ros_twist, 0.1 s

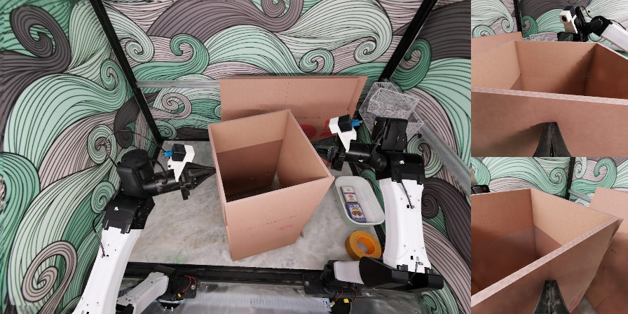R 289 -187 466, 42 88 -20, 90 -43 3, 0. L 215 107 459, 31 -95 -9, -95 -31 1, 0. Camera -110 38 911, 64 0 -77, -2 -100 -2

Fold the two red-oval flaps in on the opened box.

right_twist: {linear: {x: -0.028, y: 0.071, z: -0.054}, angular: {x: -0.20, y: 0.08, z: 0.36}}
right_gripper: {position: 0.000}
left_twist: {linear: {x: 0.044, y: -0.069, z: -0.057}, angular: {x: 0.30, y: 0.09, z: -0.03}}
left_gripper: {position: 0.000}
